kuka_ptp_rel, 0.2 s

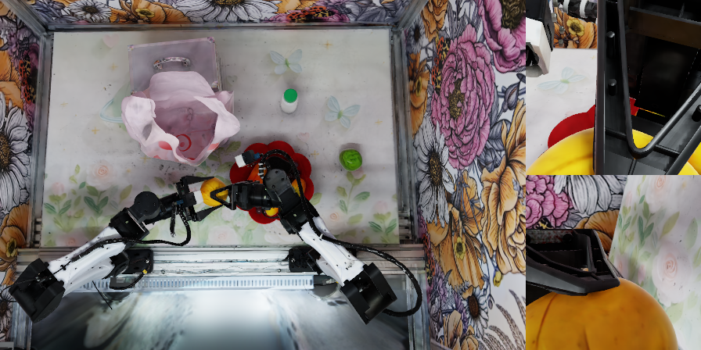R joints 37 62 31 7 -43 58, 183 -20 207, 12 95 -29, 22 -31 -92, 93. L joints -48 62 22 29 24 13, 183 2 212, 31 -94 -17, -95 -29 -14, 75. Camera 36 -125 1410, 16 0 -99, -1 -100 0

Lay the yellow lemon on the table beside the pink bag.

R: PTP_REL {A1 -4.31, A2 -3.70, A3 0.75, A4 -6.94, A5 -4.01, A6 -4.08}
R: GRIP(94.2)
L: PTP_REL {A1 3.52, A2 -7.43, A3 -1.01, A4 -7.40, A5 1.02, A6 0.13}
L: GRIP(34.4)
